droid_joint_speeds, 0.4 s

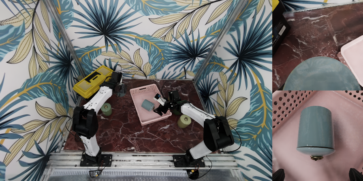R joints 16 92 57 -21 -26 -32, 356 -122 97, 36 56 -75, 83 -55 -1, 88. L joints -17 105 91 -37 -4 -5, 476 174 175, 61 -11 -78, -17 -98 0, 79. Camera -97 59 880, 62 -1 -79, 0 -100 2

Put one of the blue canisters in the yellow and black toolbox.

[-0.01, 0.00, 0.01, -0.03, -0.02, -0.02, 0.00, 0.34, -0.04, -0.62, 0.57, 0.11, 0.15, 0.57]
